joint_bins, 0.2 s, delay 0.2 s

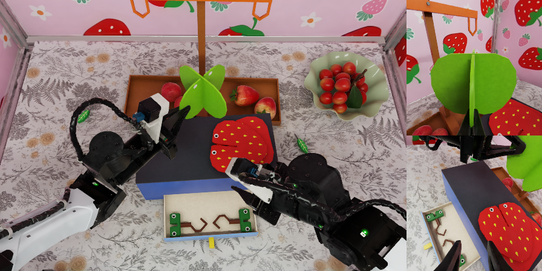R joints 41 55 46 -27 -11 -21, 213 -75 223, 47 66 -58, 87 -46 18, 34. L joints -33 84 37 48 12 0, 352 41 255, 72 -69 2, -70 -72 0, 3. Camera 5 -6 867, 43 1 -90, 0 -100 -1

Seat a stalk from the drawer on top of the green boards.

137 144 138 108 137 123 90 128 128 128 128 128 128 0
